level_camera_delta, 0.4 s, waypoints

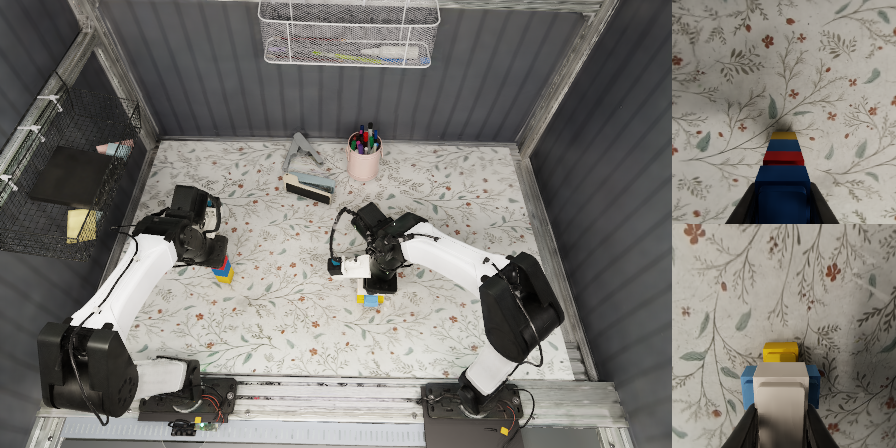R 87 867 390, -17 99 1, 2 0 100, 31. L -274 816 440, 5 94 34, 99 0 -15, 31. Camera 940, 0 84 54, 100 -1 0

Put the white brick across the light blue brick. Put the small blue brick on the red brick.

R502514498495500496478 L501505499497501500478
